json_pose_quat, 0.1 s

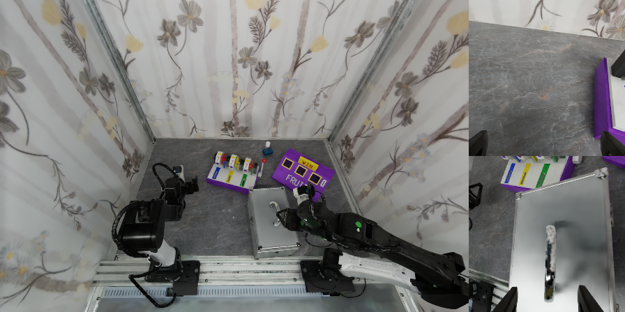R 147 -121 223, 54 43 -72, 9 -88 -46, 53. L 389 301 93, 91 -6 -41, -1 -99 11, 97. Camera -127 73 901, 63 -1 -77, -1 -100 1
{"right": {"position": [0.147, -0.121, 0.223], "rotation": [0.239, -0.928, 0.023, -0.284], "gripper": 0.053}, "left": {"position": [0.389, 0.301, 0.093], "rotation": [0.051, 0.838, 0.027, 0.542], "gripper": 0.097}}

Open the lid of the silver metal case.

{"right": {"position": [0.152, -0.119, 0.225], "rotation": [0.252, -0.920, 0.036, -0.299], "gripper": 0.054}}
